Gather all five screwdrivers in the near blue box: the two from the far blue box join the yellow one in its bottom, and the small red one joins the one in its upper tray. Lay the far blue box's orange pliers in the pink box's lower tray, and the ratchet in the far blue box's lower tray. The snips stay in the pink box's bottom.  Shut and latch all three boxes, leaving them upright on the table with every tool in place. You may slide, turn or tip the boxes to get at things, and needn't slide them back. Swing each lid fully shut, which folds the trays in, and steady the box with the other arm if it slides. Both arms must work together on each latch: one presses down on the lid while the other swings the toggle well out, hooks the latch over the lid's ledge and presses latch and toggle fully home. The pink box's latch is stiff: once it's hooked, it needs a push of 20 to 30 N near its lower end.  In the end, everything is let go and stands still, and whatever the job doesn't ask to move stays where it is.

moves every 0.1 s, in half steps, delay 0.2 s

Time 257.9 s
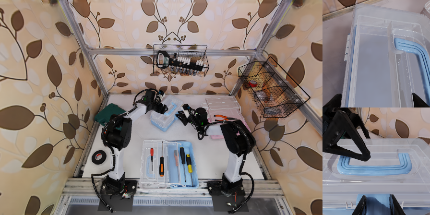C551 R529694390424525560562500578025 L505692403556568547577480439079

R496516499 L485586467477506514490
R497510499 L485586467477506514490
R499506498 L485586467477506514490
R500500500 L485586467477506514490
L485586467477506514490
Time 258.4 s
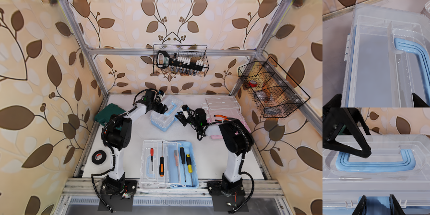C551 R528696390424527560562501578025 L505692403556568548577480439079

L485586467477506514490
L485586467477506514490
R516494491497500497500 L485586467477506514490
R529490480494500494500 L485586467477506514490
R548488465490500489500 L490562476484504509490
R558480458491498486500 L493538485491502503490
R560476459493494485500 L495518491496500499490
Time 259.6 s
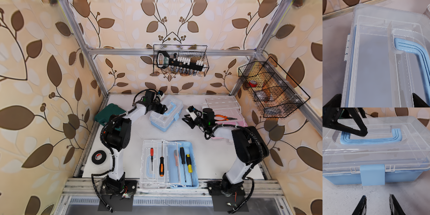C551 R541696382428542555561502579025 L503692403553568550580480443079

R487506517503442497500 L497496472503470495490
R489508510501440497500 L500496468503470497490
R489510506500438500500 L504498469503470497490
R490510501498438501500 L503496470503470497490
R491510499496438501500 L499496471503470497490
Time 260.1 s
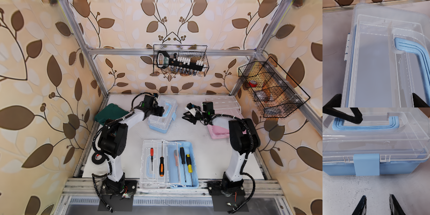C551 R540699389418546533537500593025 L496692397539569561591480465079

R494512494494440502500 L495496472505468496490
R496510489492440503500 L495496472505468496490
R500510481491444503500 L498496473505468496490
R503504470489458506500 L504496482505478496490
R505496456485474507500 L505496484504480499490
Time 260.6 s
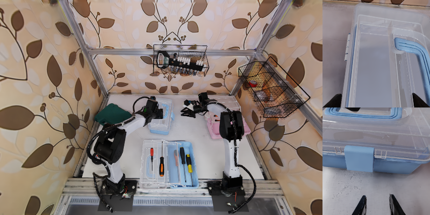C551 R538702397414550508507497600025 L493692392525569568597481484079

R506488454484486509500 L504496482504482499490
R505482471489492510500 L504496480504482499490
R503480484493496511500 L499498479504482499490
R501482491495498510500 L500500481504484499490
R502488493495498510500 L502500480504484499490
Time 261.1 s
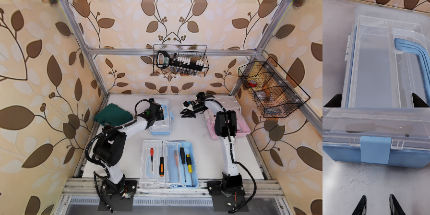C551 R538705394415552491490500599025 L492692388512568572598481502079

R501492496496500506500 L505500484504488499490
R499496498 L509500489501492497490
L510500492
L513500494
L516500497501506497490
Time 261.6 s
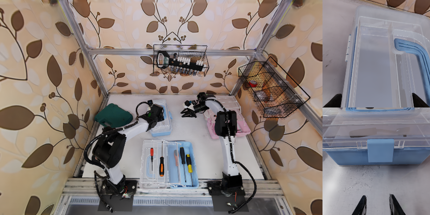C551 R539703393413548489489501599024 L490692385503568574597481513079

L518498496501506497490
L516500497501506497490
L514500497
L512500498
L512500498
L512500498
L512500498
L512500498
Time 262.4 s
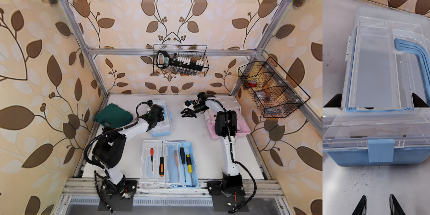C551 R539703393413547489489501599024 L490692385502567574597481514079

R482502502499498504500 L508510493496506499490
R463504502501498508500 L504520488492506501490
R448504502500498513500 L503530484488506502490
R433504501499496517500 L501540478484506503490
R432504499498496520500 L499550473480506504490
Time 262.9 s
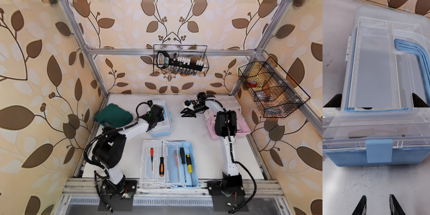C551 R538703394412547490489502599024 L490692385502567574597481514079

R437504502498498520500 L498558469477506506490
R449510500499500515500 L495568466473508507490
R454512501499500515500 L493576460469508508490
R459506503502500512500 L493576460469508508490
R463498504505498509500 L491576461469506508490
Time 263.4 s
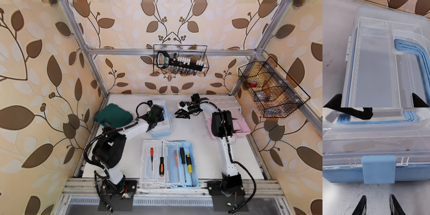C551 R527705393409540488488503599024 L490692385502567574597481514079

R467494502504498507500 L491576461469506508490
R471498501504498505500 L491576461469506508490
R472500499 L491576461469506508490
R473502496 L491576461469506508490
R472498492502496506500 L500572462470510506490
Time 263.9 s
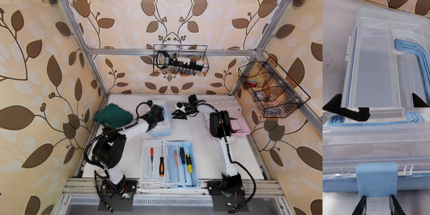C551 R522707393408537488488503599024 L490692385502567574597481514079

R468494485504494505500 L508570461472512503490
R465490482504492507500 L515568461473514501490
R465488478503490508500 L523564463473516501490
R464482480503490509500 L530562463474518498490
R463480478503488509500 L537560465475520496490
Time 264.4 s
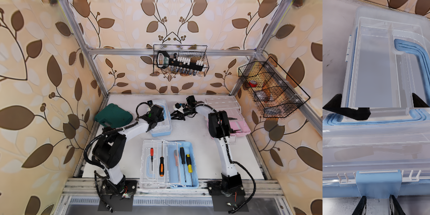C551 R519709392408536487488504599024 L490692385502567574597481514079

R458478474504488511500 L545558464475522494490
R452476470504486511500 L551554464476524491490
R444474464504484513500 L558552466477526489490
R438474459504482513500 L566550465479528486490
R435472456504480513500 L571548466478530484490
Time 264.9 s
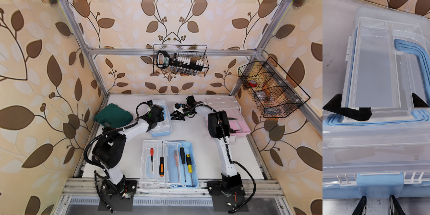C551 R518709392407535487487504599024 L490692385502567574597481514078

R430470454504478513500 L575546465478530484490
R427470451504478513500 L579546465479532482490
R424468447505476515500 L585544465479532480490
R419468445503476516500 L590542466480534479490
R415466442503474516500 L594540465480536477490
R415468442503474516500 L594540465480536477490
R415466442503474516500 L594540465480536477490
R416466444503474516500 L594540465480536477490
R416468444503474516500 L594540465480536477490
R415466442503474516500 L594540465480536477490
R416466444503474516500 L594540465480536477490
R416466444503474516500 L594540465480536477490
R416466444503474516500 L594540465480536477490
R416466444504474518500 L594540465480536477490
R416466444504474518500 L594540465480536477490
R415468442503474516500 L594540465480536477490
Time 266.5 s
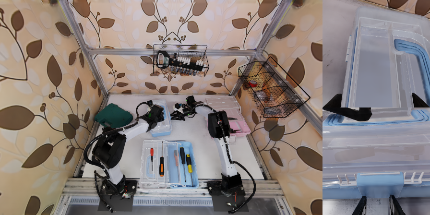C551 R518709392407535487487504599024 L490692385502567574597481514078

R416466444503474516500 L594540465480536477490
R429470450505478515500 L581546465479532482490
R440474459504482513500 L568550463477528487490
R453478467504486511500 L555554463475524489490
R464480474505488509500 L544560462475520494490
R475484481504492507500 L531564460472518499490
R486486490505496503500 L520568460471514501490
R499490496504498501500 L510572459470510506490
R510492505504502499500 L497576459469506508490
R526486508 L497576459469506508490
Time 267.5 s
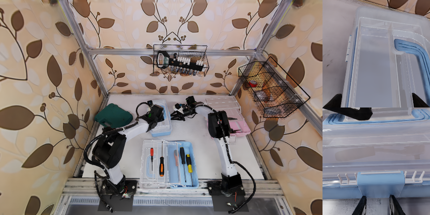C551 R518709392407534487487504599024 L490692385502567574597481514078

R539482510506502500500 L499576458469506508490
R552476510508500493500 L499576458469506508490
R556470515510498491500 L499576458469506508490
R549468513511498488500 L499576458469508508490
R539486502508496485500 L499576458469508508490
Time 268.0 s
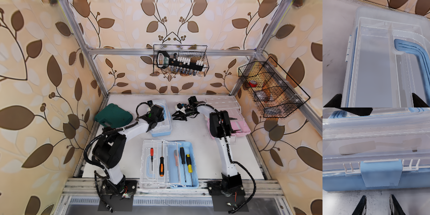C551 R523708393407535487488505599024 L490692385502567574597481514078

R534506493501496483500 L499576458469508508490
R528506495501496485500 L499576458469508508490
R522504497502496487500 L499576458469508508490
R522504497502498487500 L499576458469508508490
R521504499502498487500 L499576458469508508490
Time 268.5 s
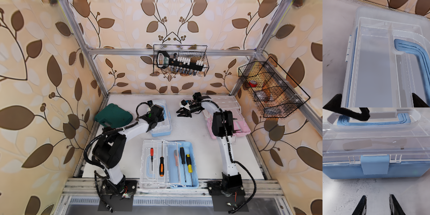C551 R530703395409541489488502599024 L490692385502567575597481514078

R524504503503498489500 L499576458469508508490
R522502503505498490500 L499576458469508508490
R515504499503498491500 L499576458469508508490
R509508497502498493500 L499576458469508508490
R506506498503498495500 L499576458469508508490
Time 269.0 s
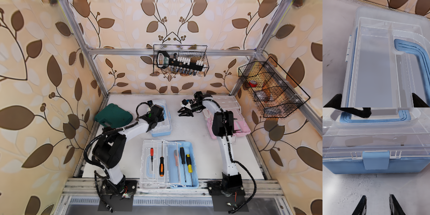C551 R533702395411545488488502599024 L490692385502567575597481514078

R504504501 L499576458469508508490
R504504501 L499576458469508508490
R503504501 L499576458469508508490
R503502501 L499576458469508508490
L499576458469508508490
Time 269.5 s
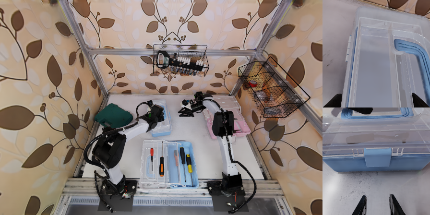C551 R534703395412546488487502599024 L490692385502567575597481514078

L499576458469508508490
L499576458469508508490
L499576458469508508490
L499576458469508508490
L499576458469508508490
R512494473500502494500 L499560466475506506490
R522490446499502485500 L498544475482504504490
R529480429500504481500 L500532481486504503490
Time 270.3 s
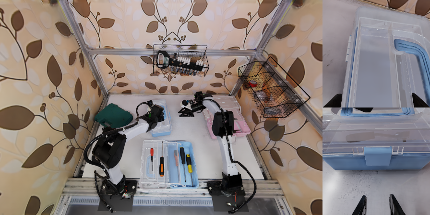C551 R534703394413547488487502599024 L490692385502567575597481514078

R530454433511504484500 L501520489492504501490
R532442437518504484500 L499506498496504499490
R532452439514506485500 L499496504499506498490
R536466437513506487511 L496498514497512499490
R537476433510506491511 L493496523497520499490
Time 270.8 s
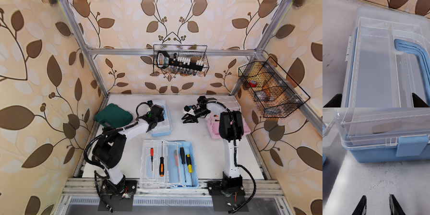C551 R540702379418556486488508599024 L490692385502567575597481514078

R537480433508506493507 L493496530497528499490
R537476433511506496516 L491496537499530498490
R536476431513506500515 L495496542499532498490
R534478432513504502508 L497496541499532498490
R534482430515502501507 L501494546501532497490
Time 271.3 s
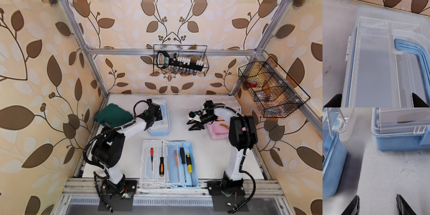C551 R548700364421560489493508599046 L488691388509567573598481505078

R531488427515502499506 L502496550501534497490
R529490427513502500500 L501496548501532496490
R526494426512502498500 L502496550501532496490
R525500424511500496500 L500496551501532496490
R523504423509500495500 L499496549501530496490
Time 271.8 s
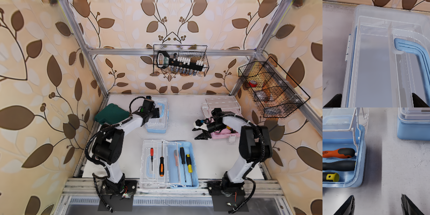C551 R555698349421561493496506600055 L486691394520568570598481490078

R524506420508500493500 L499496547501530496490
R525508416506502494500 L497496547501532496490
R525510416506502494500 L498498545501530496490
R516508440503500495500 L495498550501534496490
R506504466 L495498554500536494490
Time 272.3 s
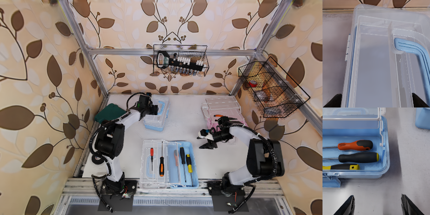C551 R560699334423563497498502600055 L485691401531569566595482474078

R501502483 L492498559500540494490
R499502485 L490498558500542494490
R499502485 L490498552500542494490
R499502485 L491500549500542494490
R500502487 L496500531499532492490
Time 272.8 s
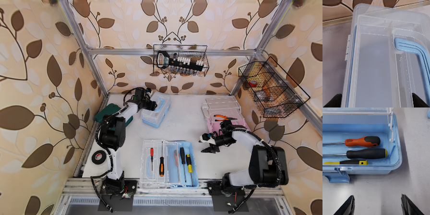C551 R562700330424565498498501600055 L483691411543569558588482456078

R499500490 L495500529499532492490
R499498496 L496502525499530492490
L495502529499530492490
L496502520499522492490
L497504516499520490490
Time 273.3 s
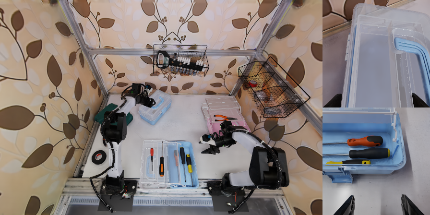C551 R562700328424565498498501600055 L482691418553569549579482441078

L495504516499518490490
L496504518499518490490
L494506521497518491490
L494506521497518491490
L495506516497516491490
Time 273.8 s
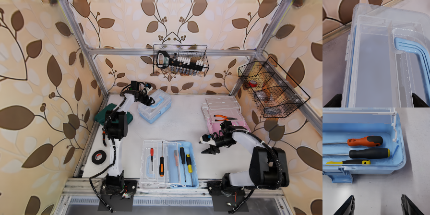C551 R562700328424565498498501600055 L481691421557570544573482434078

L494508508497510491490
L494508502497506491490
L494508502497504491490
L494508502497504491490
L496508501497504491490
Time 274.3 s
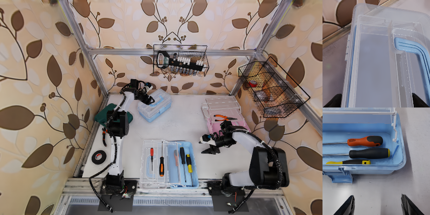C551 R562700328424565498498501600055 L481691423559570540569482430078

L496506501497504491490
L497506503497502491490
L497506503497502491490
L497508503497500492490
L499508503497500492490
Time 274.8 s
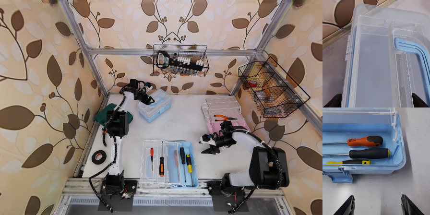C551 R562700328424565498498501600055 L481691423561569539567481428078

L499508503496500495490
L499508503496500495490
L499508503
L500508500
L500508500
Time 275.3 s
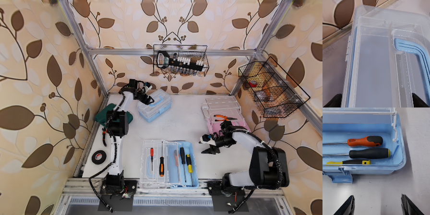C551 R562700328424565498498501600055 L480691424563567539566479428078

L500508500
L502506499499498504490
L503502497501498508490
L501500496501498508514
L499500496501498508512
L483482487500496506509
L468458479504496507500
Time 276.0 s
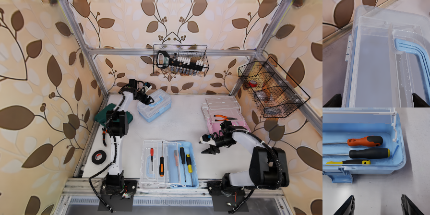C551 R562700328424565498498501600055 L480691423563567538566479428080

L448426464503496508500
L430392454506496511500
L437386437504496505500
L451384421502494499500
L474396427503496497500
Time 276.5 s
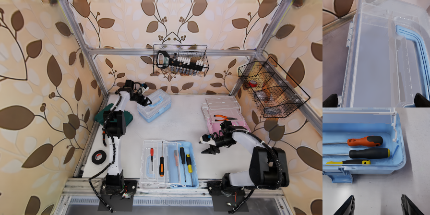C551 R562700328424565498498501600055 L473690418564569534567473431090

L493410422499496490500
L503426419497496486500
L503438413492494484500
L502440411489492480500
L502440411489490478500
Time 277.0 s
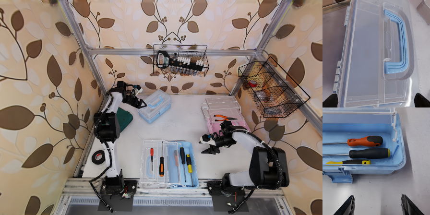C551 R562700328424565498498501600055 L467684403566570529568462437090

L503444413489490480500
L503450413489492480471
L501452415489492480471
L501454420490492482485
L498460417490492482475
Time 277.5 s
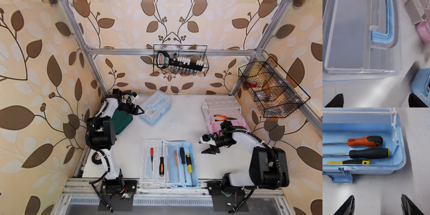C551 R562700328424565498498501600055 L465685386573565522566443451069

L500464416490492482475
L500466416490492482487
L500470418488492483474
L500474416488494483475
L500476418488494483487
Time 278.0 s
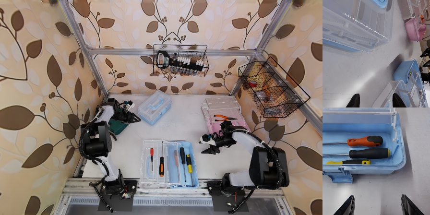C551 R562700328424565498498501600055 L463687371579559517561429465037

L501482413488494483488
L501486413491496484488
L501490413491496484500
L499496414491496484500
L501500413491496484500
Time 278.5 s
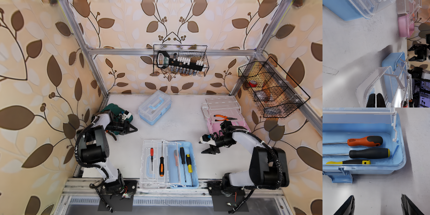C551 R562700328424565498498501600055 L462690353586550513552416485000

L502502417491498484500
L503492440499500490500
L502490449502502493500
L504492454502502493500
L503496453498502494500
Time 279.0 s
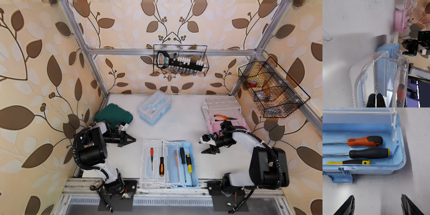C551 R562700328424565498498501600055 L460695338590541511541409500000

L505496456498502494500
L503496463499502496500
L504496469497504497500
L503494472
L504494473497504499500
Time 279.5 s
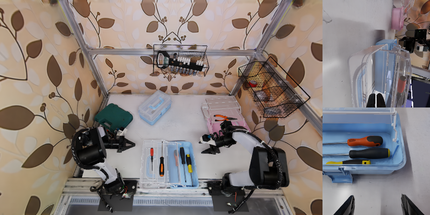C551 R562700328424565498498501600055 L460697332592537512536407504000

L503494472
L504494469497504499500
L504492475
L506490479498506501500
L505490484499506503500
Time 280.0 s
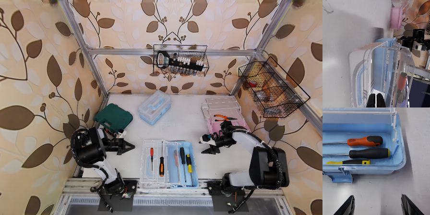C551 R562700328424565498498501600055 L459699329593534513533406506000

L505488484499506504500
L505488484499506504500
L506488485499506504500
L504490486501506504500
L503492489501506504500
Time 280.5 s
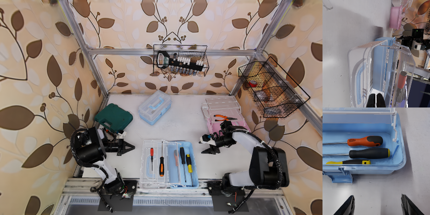C551 R562700328424565498498501600055 L460699328593533513533406507000

L502496493
L503500495
hold
hold
hold
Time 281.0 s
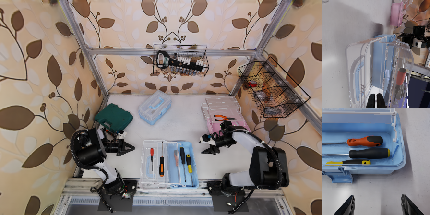C551 R562700328424565498498501600055 L460697327593535510534406506000

hold
R484512497 L514520504
R471524495 L528540508
R460534492500502500500 L538556513502502499500
R454534496 L535562524
R461528504504506501500 L532554532506494498500
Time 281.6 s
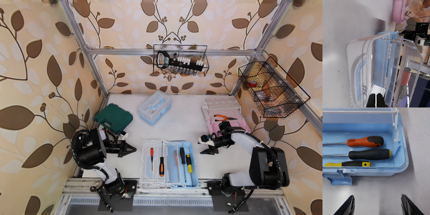C551 R559702327424565496497502600055 L463700325593536507535407506000

R468522513506508500500 L530542532506492498500
R475518514506508500500 L530528532505490496500
R479514513506506500500 L528518533505490496500
R487510511506504500500 L528512533507490496500
R494506508 L528506535509490495500
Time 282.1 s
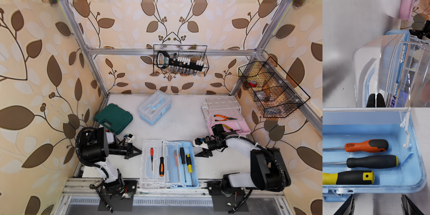C551 R552707326424565497499503600055 L471710325593537504537407507000

R498502507 L523500530506492494500
R495500504 L516496524506494492500
R492496503504500505500 L511480520503496491500
R491494503504500507500 L509468516503496491500
R491492503502498506500 L507450515504498494500
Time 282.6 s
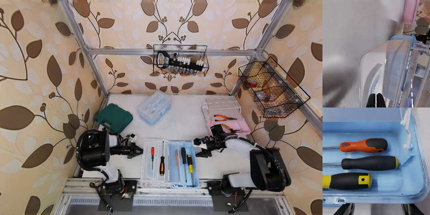C551 R552709327426567499501503600055 L474712327592540507539408507000

R492492501502498506500 L504438513503498497500
R492492501 L504428511501498497500
R492492501 L507426508497498499500
R494492500 L511420509496498499500
R496492499 L517418507496498499500
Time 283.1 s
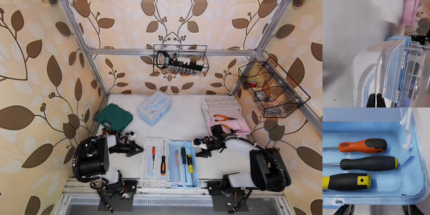C551 R552709327425567499501502600055 L473706328589544509544410504000

R496494499 L526408508494498502500
R496494499 L532400508493498504500
R496494499 L530420507493498498500
R496492499 L536424507491498499500
R496492499 L542428505491496503500
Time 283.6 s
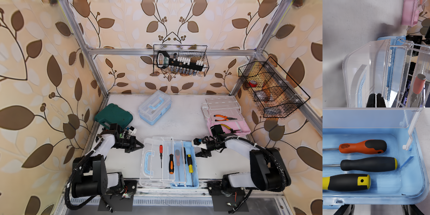C551 R552709327425567499501503600055 L475692329584553509553415503000

R496494499 L538436506493498504500
R496494499 L549432507496498506500
R496494499 L553438508492496509500
R496494499 L544450511494494506500
R496494499 L554452511494494508500
